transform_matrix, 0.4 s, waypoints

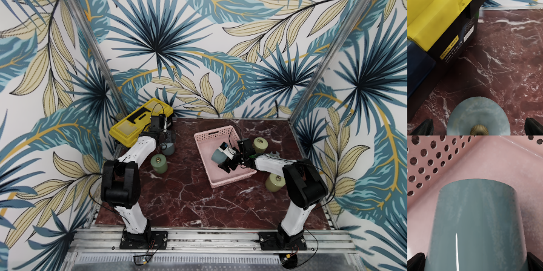R 383 -69 46, 37 59 -72, 84 -55 -2, 89. L 483 262 133, 66 -1 -76, -2 -100 0, 88. Camera -97 59 880, 62 -1 -79, 0 -100 2
right matrix: 0.407 0.835 0.370 0.383 0.593 -0.550 0.588 -0.069 0.695 -0.020 -0.719 0.046; gripper: 0.089
left matrix: 0.755 -0.019 0.656 0.483 -0.017 -1.000 -0.009 0.262 0.656 -0.005 -0.755 0.133; gripper: 0.088

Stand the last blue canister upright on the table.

right matrix: 0.396 0.835 0.381 0.391 0.594 -0.549 0.588 -0.065 0.700 -0.007 -0.714 0.043
left matrix: 0.782 -0.016 0.624 0.475 -0.015 -1.000 -0.007 0.263 0.624 -0.004 -0.782 0.131; gripper: 0.089
